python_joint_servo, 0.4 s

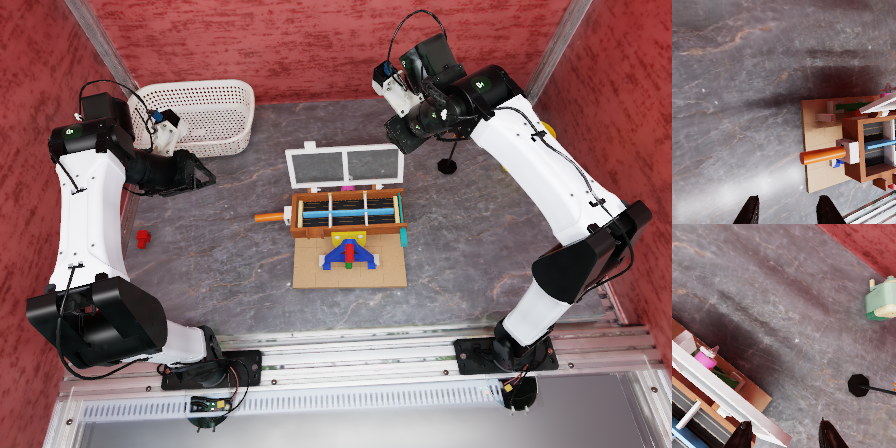R joints 30 98 109 -65 4 -9, 372 -99 282, 54 22 -81, 57 -80 16, 35. L joints 13 83 87 -76 31 10, 308 285 243, 37 -44 -82, -12 -90 42, 33. Camera -133 34 831, 49 0 -87, -5 -100 -2
right.servo_j([0.524, 1.703, 1.895, -1.136, 0.068, -0.160])
right.gripper.move(0.035)
left.servo_j([0.234, 1.448, 1.517, -1.328, 0.540, 0.180])
left.gripper.move(0.033)

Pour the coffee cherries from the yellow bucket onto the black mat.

right.servo_j([0.359, 1.712, 1.958, -1.189, -0.073, 0.387])
